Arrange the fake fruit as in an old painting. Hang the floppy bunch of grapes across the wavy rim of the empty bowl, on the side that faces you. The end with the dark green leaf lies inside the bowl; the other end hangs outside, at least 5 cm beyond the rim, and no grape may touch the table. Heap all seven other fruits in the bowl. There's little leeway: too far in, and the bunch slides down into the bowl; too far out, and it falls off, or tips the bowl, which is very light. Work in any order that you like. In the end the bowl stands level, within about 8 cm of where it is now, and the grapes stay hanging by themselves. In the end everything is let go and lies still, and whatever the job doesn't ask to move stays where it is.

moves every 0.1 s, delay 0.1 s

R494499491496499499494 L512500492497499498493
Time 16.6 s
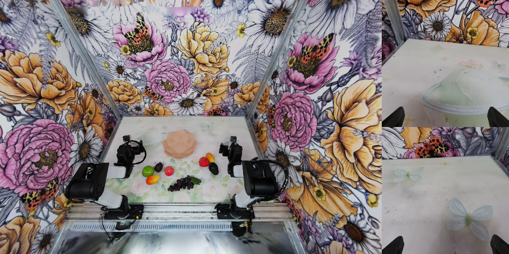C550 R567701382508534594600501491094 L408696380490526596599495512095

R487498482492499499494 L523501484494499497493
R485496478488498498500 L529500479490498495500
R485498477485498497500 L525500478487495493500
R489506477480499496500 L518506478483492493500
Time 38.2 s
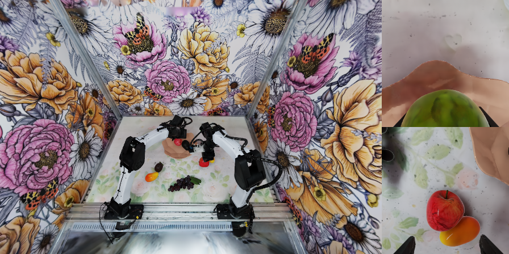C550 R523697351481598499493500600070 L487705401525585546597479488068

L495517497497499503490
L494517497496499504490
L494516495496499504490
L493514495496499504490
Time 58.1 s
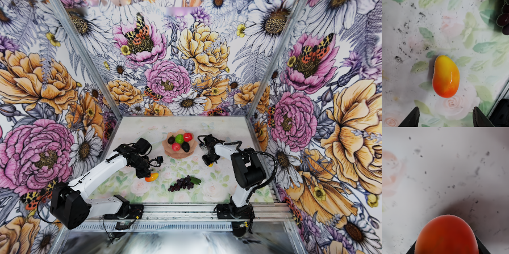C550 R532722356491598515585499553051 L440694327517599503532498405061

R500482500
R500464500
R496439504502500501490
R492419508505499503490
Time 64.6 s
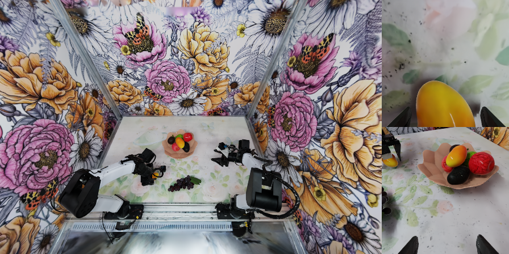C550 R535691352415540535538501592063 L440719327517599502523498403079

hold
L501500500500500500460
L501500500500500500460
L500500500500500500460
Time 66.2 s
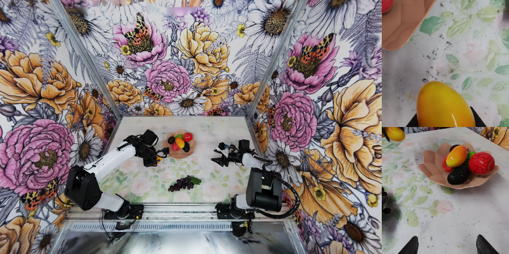C550 R535691352415540535538501592063 L450694346518598507530501405049

L524496568505487501490
L523496565506488500490
L521498561506489500490
L515506548505492500490
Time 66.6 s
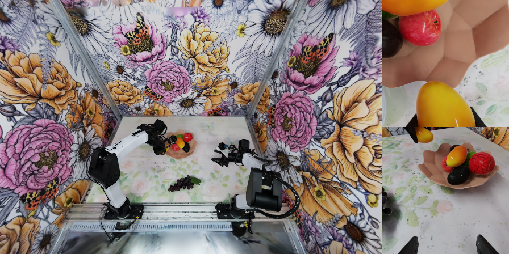C550 R535691352415540535538501592063 L460696369518598512540504408049

L512513540504494501490
L506516527503496501490
L504517521503497501490
L502511514503497500490
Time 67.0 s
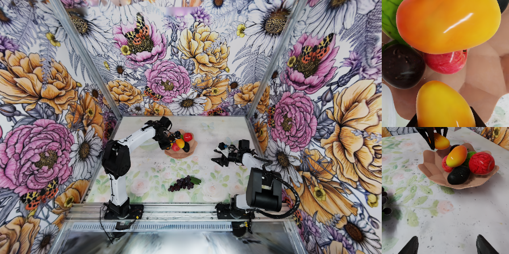C550 R535691352415540535538501592063 L463702375517598512541504409049

L501507512504497500490
L500504509503497500490
L499503506502498501490
L498504503501498502490
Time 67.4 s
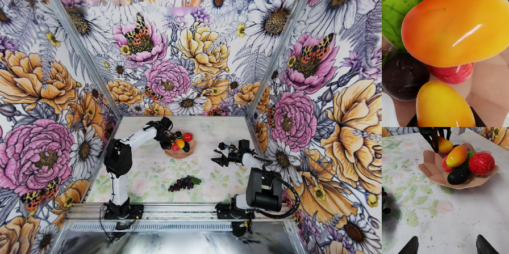C550 R535691352415540535538501592063 L464703377518597514541506409049

L497503503501498502490
L497503503501498502490
L497503503501497502490
L498502502
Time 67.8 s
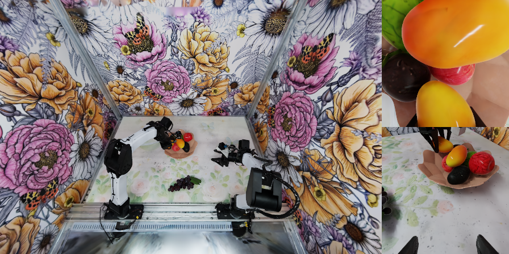C550 R535691352415540535538501592063 L464703377517597514542506409049

L498502502
L498501501
hold
hold
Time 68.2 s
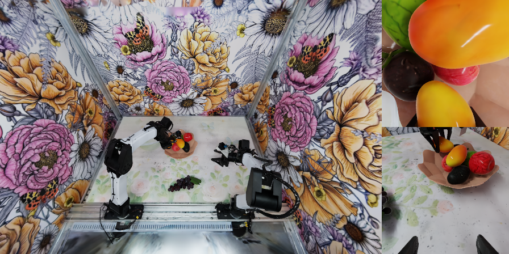C550 R535691352415540535538501592063 L463704378516598516543507410049

hold
hold
L500501499500501500514
L500501499500501500514
L500500499500501499513
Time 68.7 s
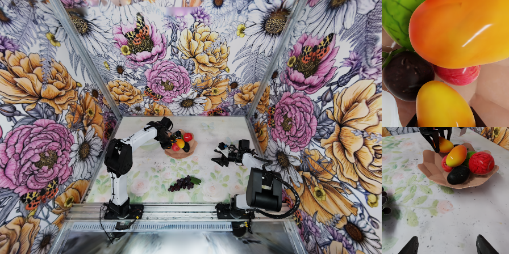C550 R535691352415540535538501592063 L463704378516598515544507410061

hold
hold
L502498500
L502481500
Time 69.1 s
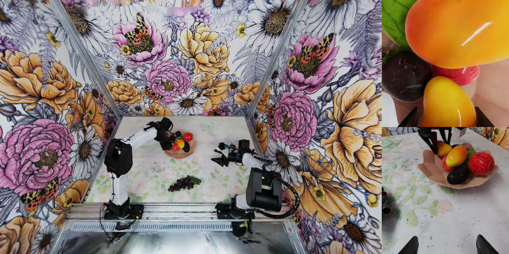C550 R535691352415540535538501592063 L463704377516598515544507410062

L501465499
L506449486
L511440472500502497500
L514454447499504495500
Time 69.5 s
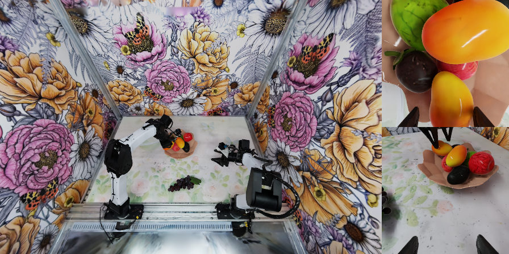C550 R535691352415540535538501592063 L464696377516597516543507410062

L520464430499506492500
L523478421499506490500
L525487424499505489500
L528490431501504487500
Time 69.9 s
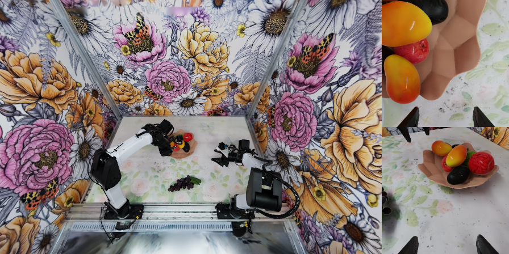C550 R535691352415540535538501592063 L469690352522597511535503406062

L529489434502504486500
L529488437502503485500
L529487440502503485500
L525488450502501487500
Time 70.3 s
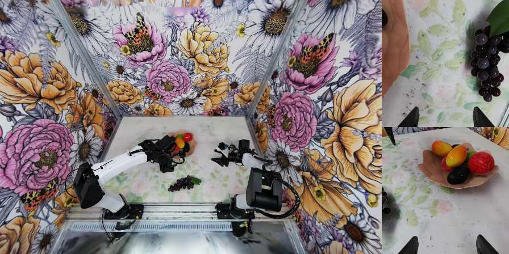C550 R535691352415540535538501592063 L475690328532594509526500404062

L522489457501500489500
L518490470501498491500
L514491478501496493500
L508492491502495495500
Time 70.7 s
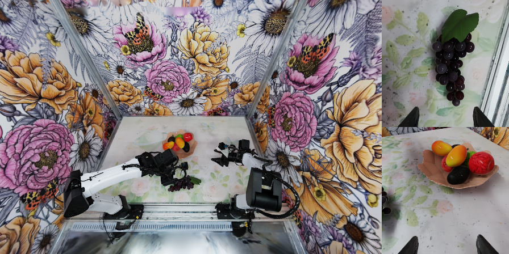C550 R535691352415540535538501592063 L481689315538592506523497403062

L505492499502495496500
L502492504503496497500
L502492504503497497500
L502492503503498497500
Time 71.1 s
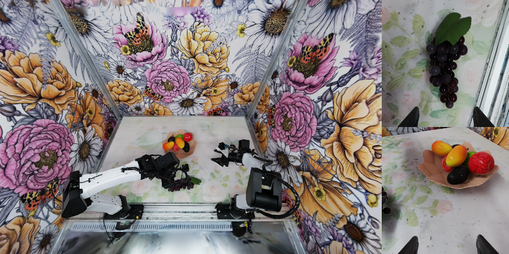C550 R535691352415540535538501592063 L481689314539592508525497403062

L502492503502498497500
L502493502502499497500
L502495501
L501497501
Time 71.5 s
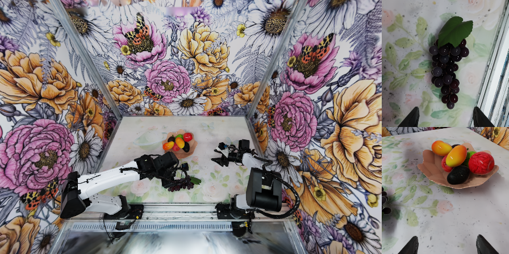C550 R535691352415540535538501592063 L482687314541591510527498404062

hold
hold
hold
L500500500500500500531
L500500499500500500530
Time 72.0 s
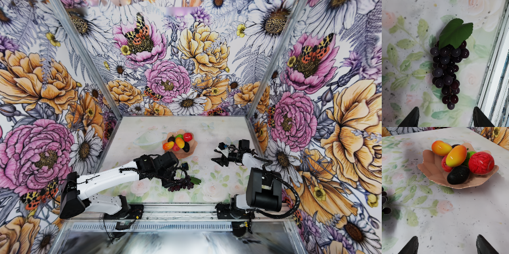C550 R535691352415540535538501592063 L482687314541591510527499404077

L500500500500500500516
hold
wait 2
L508515503
L515531507500501500500
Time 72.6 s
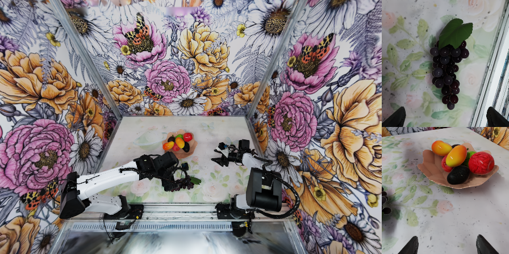C550 R535691352415540535538501592063 L482687315542590510527499404092

L520546509
L524554510499502501500
L524550509
L524543509501502498500
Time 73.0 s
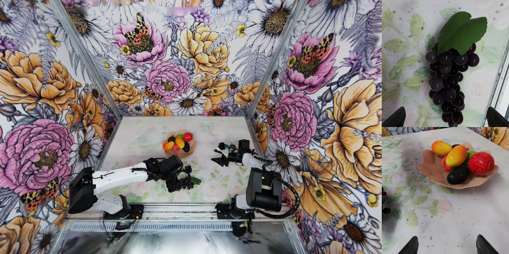C550 R535691352415540535538501592063 L487705317539592509526498404092

L521537507502502497500
L519534506502501497500
L515530504
L513527504
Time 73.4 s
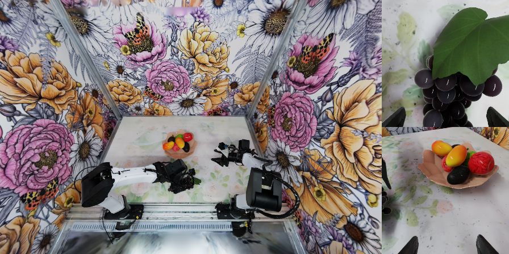C550 R535691352415540535538501592063 L491714318540591509525498403092

L510522504
L508519503
L505514502
L502511500
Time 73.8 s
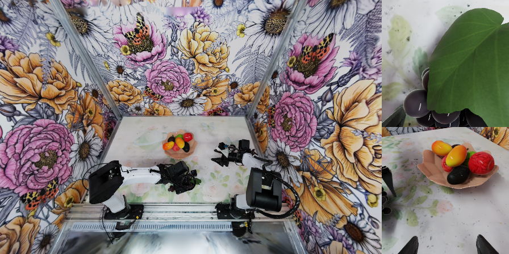C550 R535691352415540535538501592063 L494718319542590510525499403092

L500509499
L498509499
L498510498
L497510498498500503500
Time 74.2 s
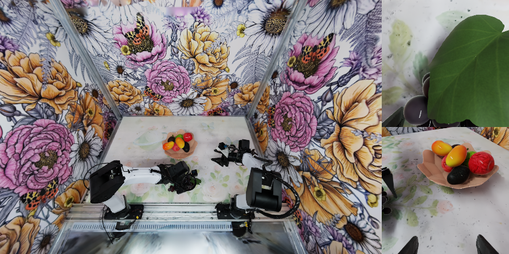C550 R535691352415540535538501592063 L494718319543590511525499403092

L497509498498500502500
L498505499
L499502499
hold
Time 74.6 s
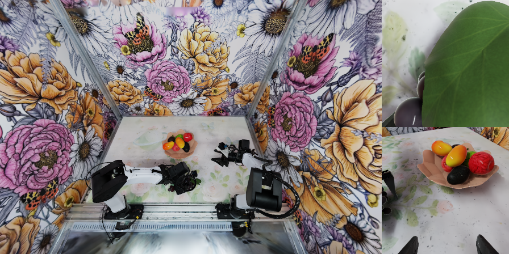C550 R535691352415540535538501592063 L494720319541591510525499403092

hold
L500500500500500500460
L500500500500500500460
L500500501500500500460
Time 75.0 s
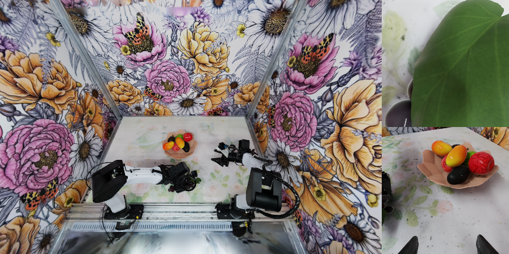C550 R535691352415540535538501592063 L494720319541591510525499403062

L500500500500500500460
L500500500500500500460
L501500500500501500460
L500481500
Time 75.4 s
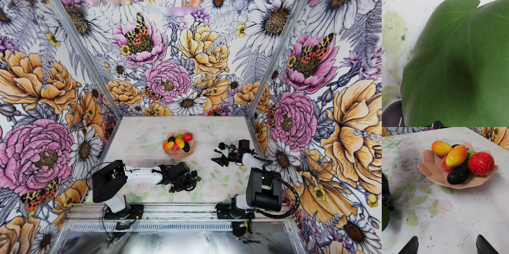C550 R535691352415540535538501592063 L494720318541591509525499403062

L501462500
L500442500496493502490
L502424502493485502490
L499425508489473504490
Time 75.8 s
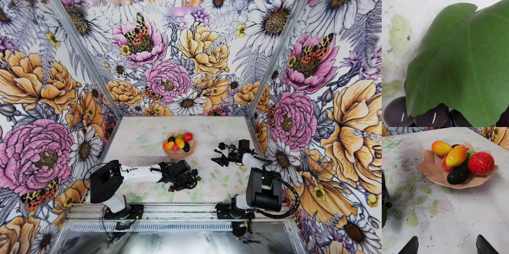C550 R535691352415540535538501592063 L495709319539592508529496405062

L489438509485464508490
L477456515483458513490
L470469522481455516490
L466482531482452517490
